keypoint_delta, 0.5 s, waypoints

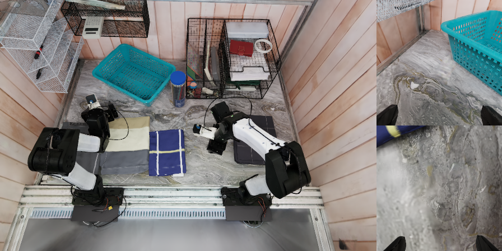R 122 890 385, -24 97 8, 29 0 96, 73. L -390 856 550, -33 30 90, 94 -1 35, 87. Camera 950, 2 88 47, 100 -2 0

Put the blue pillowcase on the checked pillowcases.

R383481459468491594563502484 L500500500
